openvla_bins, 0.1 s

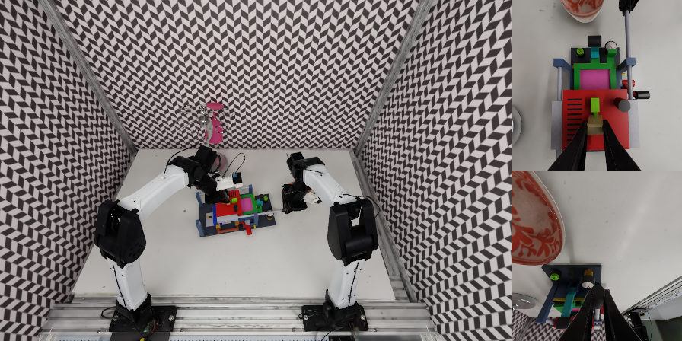R 117 146 887, -25 65 72, 17 76 -63, 15. L -110 104 877, 49 49 72, 17 76 -63, 20. Camera 880, -1 -63 -77

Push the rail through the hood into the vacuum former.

126 128 128 128 128 128 0 128 128 128 128 128 128 21
